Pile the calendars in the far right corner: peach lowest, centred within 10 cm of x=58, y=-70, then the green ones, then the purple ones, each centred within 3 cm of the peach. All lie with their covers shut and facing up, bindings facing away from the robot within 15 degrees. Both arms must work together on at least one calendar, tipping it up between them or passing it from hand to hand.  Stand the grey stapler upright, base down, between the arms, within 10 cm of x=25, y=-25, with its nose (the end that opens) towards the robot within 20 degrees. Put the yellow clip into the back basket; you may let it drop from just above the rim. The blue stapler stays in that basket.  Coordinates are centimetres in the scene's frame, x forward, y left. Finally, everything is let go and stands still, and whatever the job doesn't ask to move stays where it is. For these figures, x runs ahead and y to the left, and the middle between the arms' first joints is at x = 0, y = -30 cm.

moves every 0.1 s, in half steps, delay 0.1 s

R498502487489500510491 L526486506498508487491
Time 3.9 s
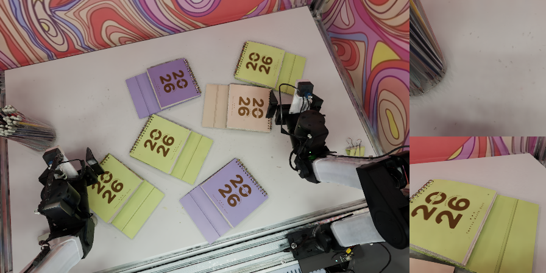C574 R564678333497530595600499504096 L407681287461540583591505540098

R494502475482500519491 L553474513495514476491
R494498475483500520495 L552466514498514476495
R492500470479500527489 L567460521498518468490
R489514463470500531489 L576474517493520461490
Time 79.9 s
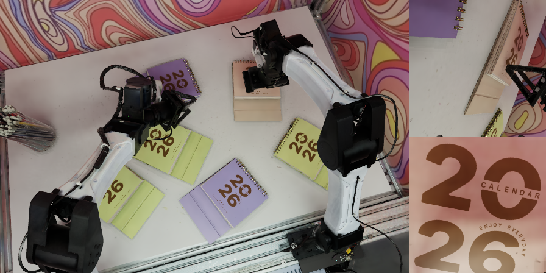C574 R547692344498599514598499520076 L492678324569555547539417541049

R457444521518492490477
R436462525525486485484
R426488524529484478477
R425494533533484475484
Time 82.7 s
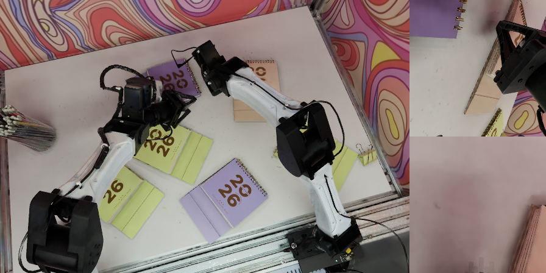C574 R519696354515586550586464536000 L492678324569555547539417541049

R498496503
R497494501
R497496501
R498496499
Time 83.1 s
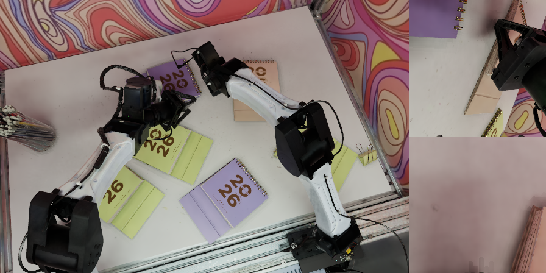C574 R519697354515585550586464536000 L492678324569555547539417541049

R498496499
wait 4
R500488479
R501480459
R506476439
R511476425
R516478437501504505500
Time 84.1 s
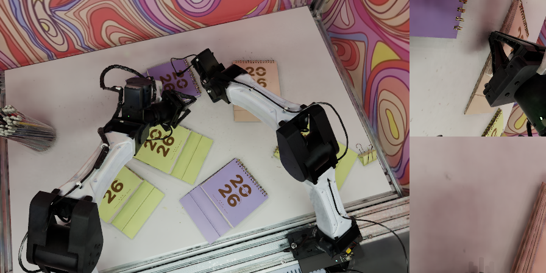C574 R519697348516585549584462538000 L492678324569555547539417541049

R518482453503504506500
R523484476507506509500
R526488487505504507500
R532488498505504507500
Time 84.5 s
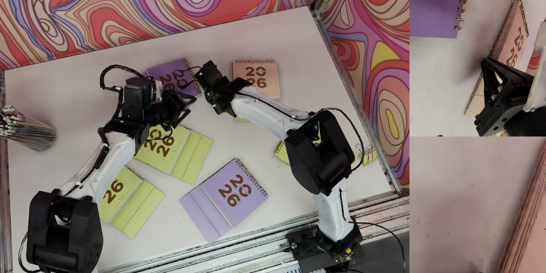C574 R522697339516585549584462538000 L492678324569555547539417541049

R535488500503504506500
R542490499
R547490502
R550490502
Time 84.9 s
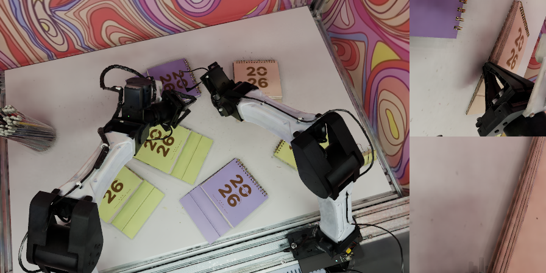C574 R526697339515585551586463536000 L492678324569555547539417541049

R550490502
R549490503
R548490505
R547490507
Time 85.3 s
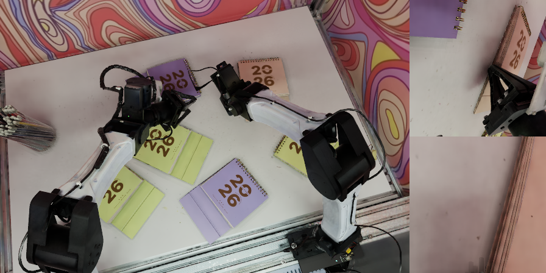C574 R532697339515585551586463535000 L492678324569555547539417541049

R547490511
R546490513
R546490513
R546490513
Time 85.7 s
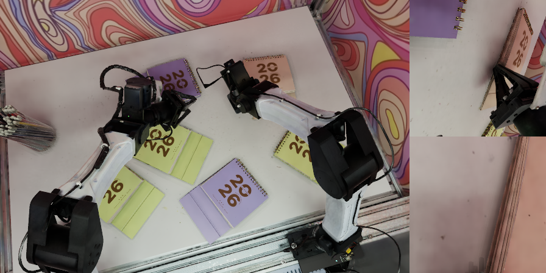C574 R537697341515585551586464535000 L492678324569555547539417541049

R546490513
R541490513
R538490511
R523486504
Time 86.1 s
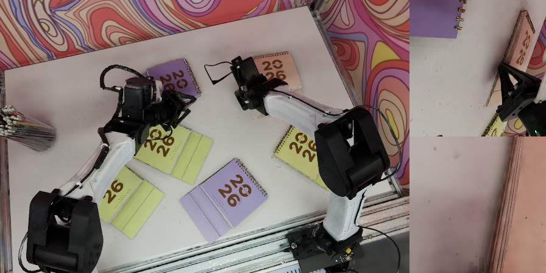C574 R542697343515585550586464535000 L492678324569555547539417541049

R510480499
R500454493
R495430488
R505412487494502503514
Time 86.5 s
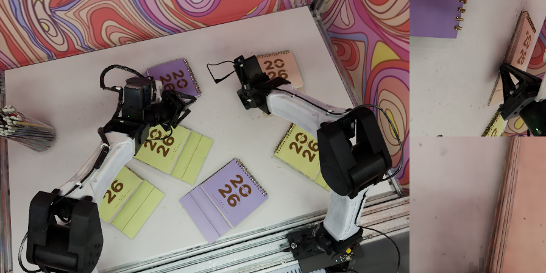C574 R544697343516586549586463536000 L492678324569555547539417541049

R515398490491506507508
R532420484480512511516
R549450471466518515509
R568478463453522517521
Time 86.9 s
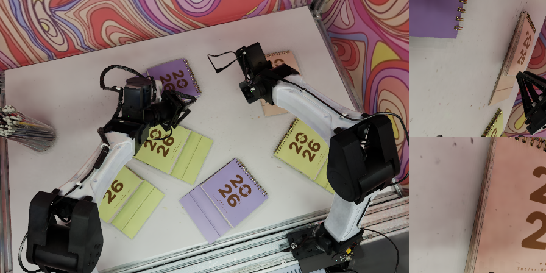C574 R545686343515588545587466536015 L492678324569555547539417541049

R569492457448524518515
R561506452443522518521
R554520444439522517514
R552522440437522516521
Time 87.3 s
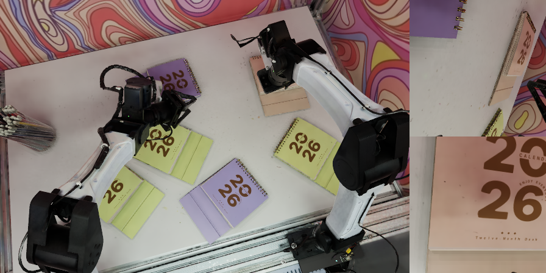C574 R556682342513596526593479531042 L492678324569555547539417541049

R553514438437522516514
R549516441442522517517
R544520440446520517511
R529534443458514512506
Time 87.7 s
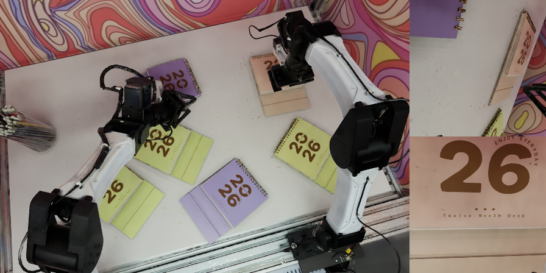C574 R565684340508600502597491524067 L492678324569555547539417541049

R512540452469508510500
R502538464480504507500
R499538469484502507500
R500534477488502505500
